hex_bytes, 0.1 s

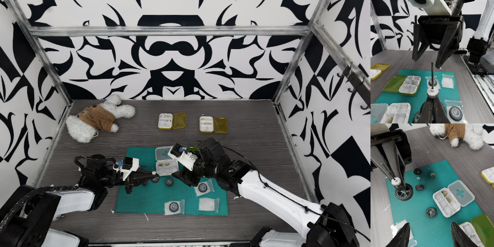R -13 707 356, -72 62 33, 40 -3 92, 50. L -106 725 336, 99 7 10, 10 0 -99, 1. Camera 892, 1 79 62, 100 -2 0

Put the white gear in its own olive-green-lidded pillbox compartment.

86273D8568278237D672D800800800800800800FFF
